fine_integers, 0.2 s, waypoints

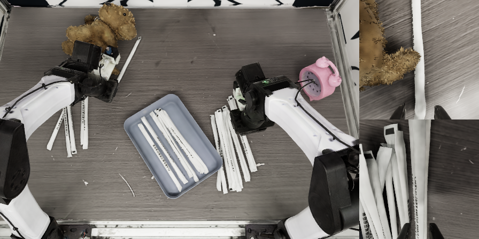R 294 -217 51, -2 0 -100, 23 -97 0, 16. L 429 184 33, 36 -16 -92, -41 -91 0, 27. Camera 52 -29 843, 32 0 -95, 0 -100 0
29358,-21677,5114,-31189,-3636,251,1648,42938,18361,3260,29293,-6268,6054,2681

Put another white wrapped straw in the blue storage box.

29371,-21670,5113,-31189,-3636,251,1528,42675,18386,2371,29319,-6309,5866,2736
